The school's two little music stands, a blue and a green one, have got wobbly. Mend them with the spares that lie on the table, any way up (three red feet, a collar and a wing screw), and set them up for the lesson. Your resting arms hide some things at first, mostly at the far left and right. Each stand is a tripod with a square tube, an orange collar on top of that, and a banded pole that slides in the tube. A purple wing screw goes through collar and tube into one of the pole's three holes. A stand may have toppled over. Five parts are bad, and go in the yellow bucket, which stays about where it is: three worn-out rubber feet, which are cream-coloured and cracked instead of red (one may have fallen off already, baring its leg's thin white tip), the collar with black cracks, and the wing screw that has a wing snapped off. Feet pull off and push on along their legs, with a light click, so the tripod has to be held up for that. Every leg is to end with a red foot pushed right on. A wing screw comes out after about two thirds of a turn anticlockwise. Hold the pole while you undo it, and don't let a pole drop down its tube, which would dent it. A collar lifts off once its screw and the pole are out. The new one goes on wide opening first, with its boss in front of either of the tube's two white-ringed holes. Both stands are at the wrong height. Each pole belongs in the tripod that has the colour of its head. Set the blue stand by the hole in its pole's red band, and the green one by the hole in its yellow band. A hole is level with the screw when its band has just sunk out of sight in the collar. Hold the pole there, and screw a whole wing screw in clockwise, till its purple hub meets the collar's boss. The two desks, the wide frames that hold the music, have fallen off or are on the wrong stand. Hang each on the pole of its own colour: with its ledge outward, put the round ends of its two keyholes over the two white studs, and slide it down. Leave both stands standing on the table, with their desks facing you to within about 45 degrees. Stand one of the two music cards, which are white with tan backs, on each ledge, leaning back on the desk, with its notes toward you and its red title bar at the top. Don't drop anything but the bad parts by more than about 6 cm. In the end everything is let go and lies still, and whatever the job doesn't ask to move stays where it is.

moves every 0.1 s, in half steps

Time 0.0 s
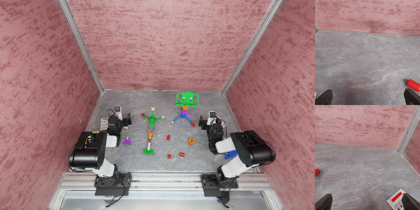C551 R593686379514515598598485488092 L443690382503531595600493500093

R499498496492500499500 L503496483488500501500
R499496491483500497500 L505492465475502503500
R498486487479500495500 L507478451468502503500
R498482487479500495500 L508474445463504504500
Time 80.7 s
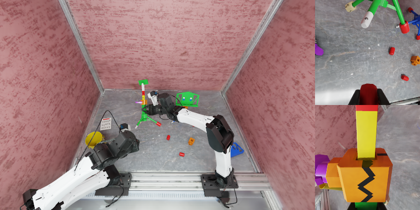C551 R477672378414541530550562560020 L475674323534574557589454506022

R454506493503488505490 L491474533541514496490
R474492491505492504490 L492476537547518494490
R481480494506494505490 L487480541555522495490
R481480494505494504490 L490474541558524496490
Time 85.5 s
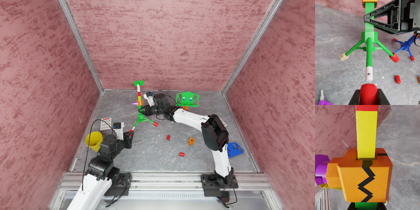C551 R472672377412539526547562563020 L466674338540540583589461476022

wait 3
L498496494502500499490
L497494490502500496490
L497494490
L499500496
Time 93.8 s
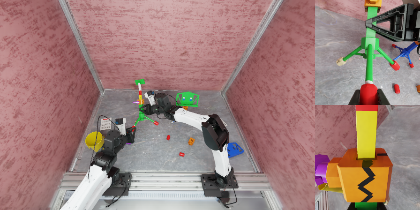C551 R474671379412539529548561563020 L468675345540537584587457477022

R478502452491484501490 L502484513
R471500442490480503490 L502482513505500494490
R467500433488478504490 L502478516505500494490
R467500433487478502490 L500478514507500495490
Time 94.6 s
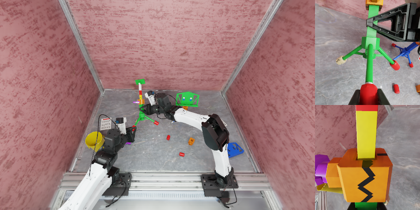C551 R474672380413539529548560564020 L469675346541539583587455478022

R481500459491488501490 L500482507505500497490
R483500465491490501490 L500484507
R486500470493492500490 L501484504
R488500476493494500490 L501486504
R492502481493496500490 L501488504
R494502487494498499490 L501488504503500498490
R494502487 L501490504
R494502487494498499490 L501488504
R494502487 L500490503
R494502487 L500490503
R494500487 L500488503
R494502487 L500490503
R494502487 L500490503
R494502487 L500490503
R494502487 L500488503
R494502487 L500488503
R494502487 L500490503
R494502487 L501490504
R494502487 L500488503
R494502487 L500488503
R486502470493492500490 L501484504
R480500455490484503490 L500480507508500497490
R473500441487480502490 L500476510510500497490
R468500427485476503490 L501472512510500497490
R463500416482472503490 L499470513512498496490
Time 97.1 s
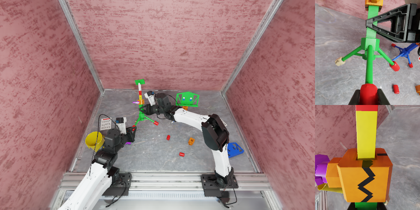C551 R473672379412538529547561564020 L469675346541538583586455478022

R458500405481468504490 L500466514512498496490
R460500408482468503490 L499468513512498496490
R461500410482470503490 L499468513512498496490
R469500429485476503490 L500472510510498497490
R476502441487480502490 L500476510509498499490
R481502452488484501490 L500478507508500497490
R479502453488484501490 L500478507508500497490
R484502460490488500490 L500482507506500498490
R487502468491490501490 L499482506506500498490
R489502474493492500490 L501484504
R491502477493494500490 L501486504
R493502483494496499490 L500488503504500499490
R496502488 L500488503
R498502494496500498490 L500490503
R498502494 L500490503
R498502494 L500490503
R498502494 L500490503
R497502492 L500490503
R498502494 L500490503
R498502494 L500490503
R497502492 L500490503
R498502494 L500490503
R498502494 L500490503
R498502494 L500490503
R498502494 L500490503
R498502494 L500490503
R497502492 L500490503
R497502492 L500490503
R498502494 L500490503502500499527
R498502494 L500490503503500498527
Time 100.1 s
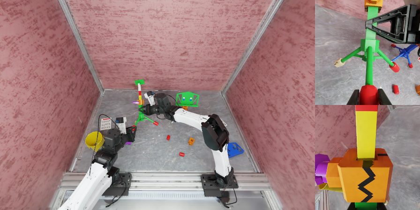C551 R472671376411538525545562564020 L469674347541537583586455478036

R498502494 L498490501502500499523
R517504527502510496490 L502498496
R538502564507522495490 L503504493
R537500567508524497490 L503506493
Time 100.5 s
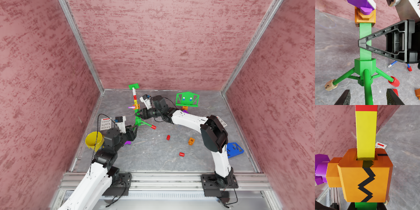C551 R469672370409538517540565565020 L468672348541535584586455477047

R530498557509522496490 L493508466491504501500
R518498539508516497490 L483508438487506502500
R505498518508510497490 L482512427485512510500
R499496506506504498490 L492516427485522518500
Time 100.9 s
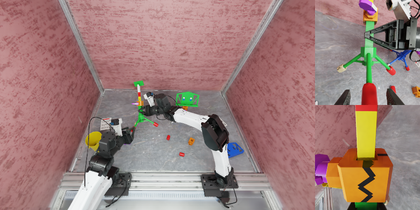C551 R473672377412540525546563562020 L465669341540534585586455477047

R497496502 L506540449482532530500
R497496500 L515560465479538537500
R517474493505494504490 L520558473484540536500
R537452486505490507490 L523548477489540532500
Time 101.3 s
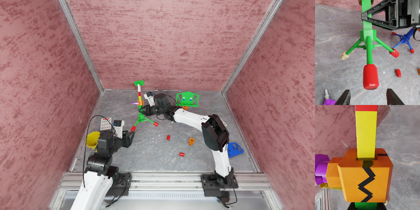C551 R473671377412539526547562563020 L465674337545547577589466469047

R549436480504486509490 L521536478492538527500
R557430477504482512490 L519530482496536525500
R558436478505482514490 L519528482496536522500
R559450476504480512490 L518530480495536521500
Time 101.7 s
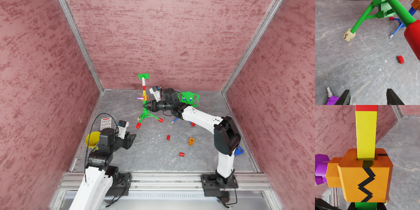C551 R482655375408531525539561569020 L466678336549554569587476457047

R537482476499482506490 L515524482496528515500
R529496468503480508490 L518524480497534517500
R527504459505478511490 L520528476497542517500
R535504449506476513490 L522530475497550520500
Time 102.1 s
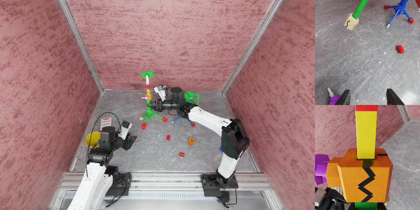C551 R488651371405526519532561573020 L467681335552559561582483446047

R538490453512476516490 L524532471498554518500
R540486442519474523490 L527526469500554514500
R541490430524472527490 L526520467503554510500
R536502426522472524490 L522514469502548506500
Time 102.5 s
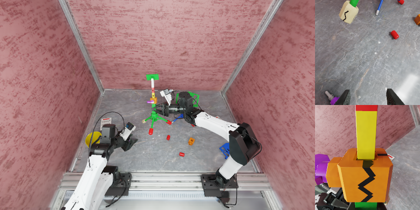C551 R495649362402516512519558579020 L469685334558565549570490430047

R532512424519470523490 L521512471502546503500
R535518424519472523490 L522512469503546500500
R535520431515476521490 L522510469503544498500
R524532429512478521490 L524508468505548494500
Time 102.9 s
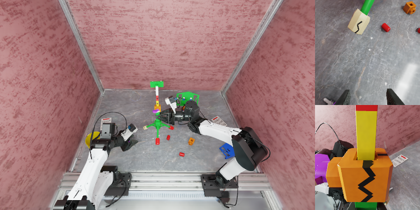C551 R501651350400505501503551586020 L470686333564566540557494418047

R512538433509480520490 L526504467509550491500
R504536451506484515490 L525500470506542491500
R493544463499488508490 L525496470508540487500
R482554471493490505490 L524494471508538484500
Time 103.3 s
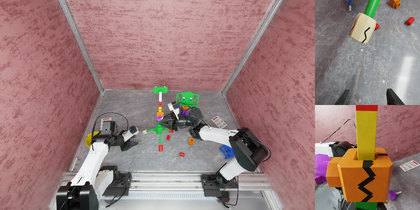C551 R502650341400495492491542590020 L472688332570564530542497409047

R479572478487494499490 L522492472510538483500
R483582490481498494490 L520492473504530485500
R486584498479500491490 L519490475506526484500
R486576500480500492490 L518490477506524484500
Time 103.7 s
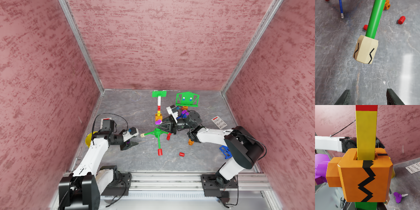C551 R501652337401492488486541590020 L472688332575561525530502405047

R486576500481500491490 L517492478503522483500
R484578499480500489490 L517492478503520483500
R487580499479502488490 L517490478503520483500
R488578501478502489490 L515490477500518483500
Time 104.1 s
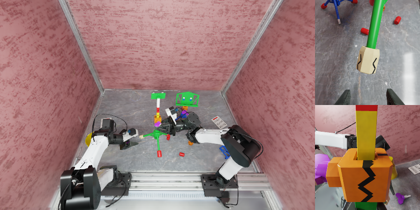C551 R499654335401491486483540590020 L473688332578558522523506403047

R489574505479504488490 L515488482508522480500
R491570511479504488490 L512488486514528475500
R494568512479506488490 L513488484511524478500
R494568512479506488490 L515486480505518479500
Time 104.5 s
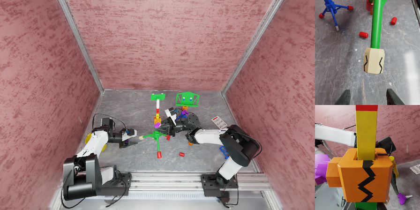C551 R499655335402490485482540590020 L472688334583553519514513402047

R492568513479506488490 L517484476500510483500
R492562513479506488490 L515484477494506485500
R494542512484506492490 L513488476492504486500
R499520508492504496490 L513488476491504487500
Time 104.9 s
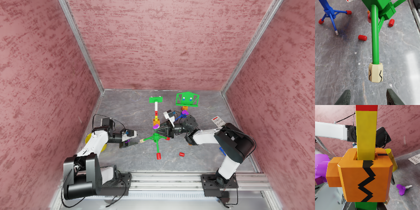C551 R498663336401494487486548586020 L473687333584551517511515402047

R499504506 L512490479491502487500
L508494484491502491500
L506498488494500495500
L503502493
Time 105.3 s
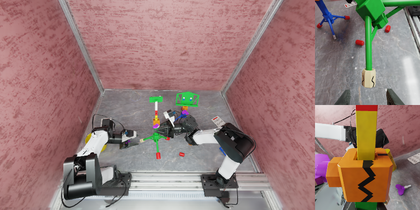C551 R498663336401494488487549586020 L474686331587547515511512401047

L501504494
L499504496
L500504497
L500504497
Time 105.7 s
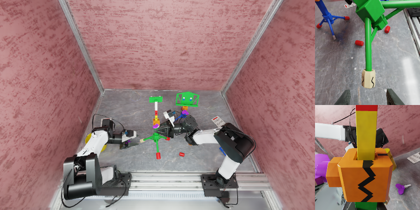C551 R498663336401495488487549586020 L474685331587547515511512401047

L500504497
hold
hold
hold
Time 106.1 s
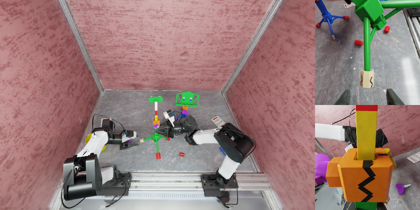C551 R498663336401495488487550586020 L474686330587547515511511401047

hold
hold
hold
hold
